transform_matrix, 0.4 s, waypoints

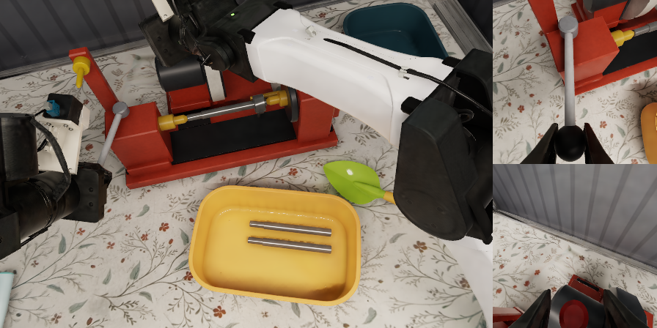R 568 37 197, 78 37 -50, 43 -90 0, 55. L 356 180 148, 60 -20 -78, -36 -93 -3, 28. Camera 61 -12 625, 48 -4 -88, -22 -97 -8
right matrix: 0.456 0.429 0.780 0.568 0.212 -0.903 0.373 0.037 0.865 -0.005 -0.502 0.197; gripper: 0.055
left matrix: 0.720 -0.355 0.596 0.356 -0.292 -0.934 -0.204 0.180 0.629 -0.027 -0.777 0.148; gripper: 0.028

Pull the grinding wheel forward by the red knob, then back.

right matrix: 0.494 0.437 0.751 0.560 0.250 -0.899 0.358 0.034 0.832 0.011 -0.554 0.182; gripper: 0.054
left matrix: 0.736 -0.306 0.603 0.355 -0.237 -0.952 -0.194 0.183 0.634 0.000 -0.773 0.147; gripper: 0.021
